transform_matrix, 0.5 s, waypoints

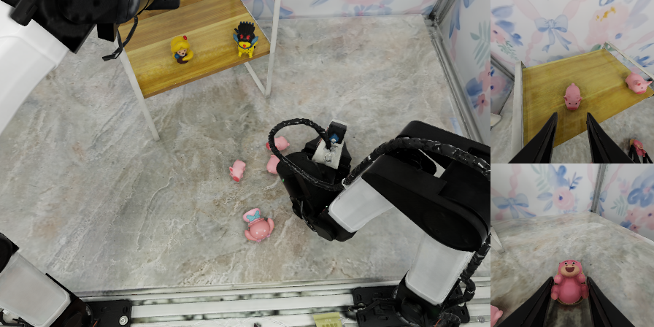R 327 -206 39, 87 -42 -27, -43 -90 2, 46. L 428 111 377, 86 -1 -50, -1 -100 0, 45. Camera -41 -4 701, 45 -2 -89, -5 -100 0
right matrix: 0.248 -0.429 0.869 0.327 -0.100 -0.903 -0.417 -0.206 0.964 0.017 -0.267 0.039; gripper: 0.046
left matrix: 0.504 -0.011 0.864 0.428 -0.007 -1.000 -0.009 0.111 0.864 -0.002 -0.504 0.377; gripper: 0.045

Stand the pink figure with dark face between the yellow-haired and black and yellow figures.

right matrix: 0.249 -0.439 0.863 0.321 -0.107 -0.899 -0.426 -0.204 0.963 0.014 -0.271 0.058; gripper: 0.042
left matrix: 0.505 -0.011 0.863 0.428 -0.008 -1.000 -0.007 0.111 0.863 -0.003 -0.505 0.376
